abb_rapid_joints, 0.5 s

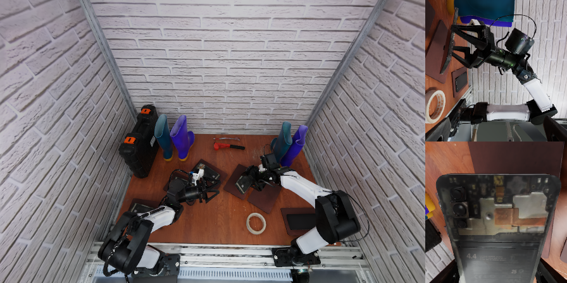R joints 15 92 57 -26 -24 64, 344 -143 100, 31 50 -80, -58 -57 -58, 73. L joints -26 85 27 56 52 -90, 258 30 209, 20 -98 -2, 4 -1 100, 93. Camera -78 74 936, 64 -4 -77, -6 -100 1
T_ROB_R: MoveAbsJ [15.3,91.8,56.8,-25.8,-24.0,64.1], vmax, fine, tool0;
T_ROB_R: g_MoveTo 73.3;
T_ROB_L: MoveAbsJ [-25.9,85.2,26.7,56.4,52.4,-89.7], vmax, fine, tool0;
T_ROB_L: g_MoveTo 93.1;

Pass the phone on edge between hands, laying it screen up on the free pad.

T_ROB_R: MoveAbsJ [11.7,83.4,43.1,3.1,-38.0,70.6], vmax, fine, tool0;
T_ROB_R: g_MoveTo 60.2;
T_ROB_L: MoveAbsJ [-27.4,102.1,45.1,55.1,56.2,-89.4], vmax, fine, tool0;
T_ROB_L: g_MoveTo 93.8;
